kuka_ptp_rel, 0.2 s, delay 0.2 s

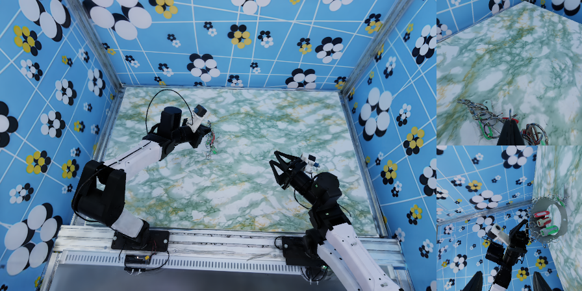R joints 18 34 12 17 -25 102, 246 -156 210, 74 66 -7, -21 13 -97, 46. L joints -19 90 54 3 30 13, 386 82 159, 51 -71 -49, -78 -62 9, 1. Camera -115 12 918, 50 3 -87, 5 -100 -1

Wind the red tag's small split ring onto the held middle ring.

R: PTP_REL {A1 -0.22, A2 0.08, A3 0.11, A4 -0.03, A5 -0.26, A6 -0.04}
R: GRIP(46.3)
L: PTP_REL {A1 1.44, A2 2.68, A3 3.03, A4 -0.33, A5 -1.45, A6 0.22}
L: GRIP(0.0)
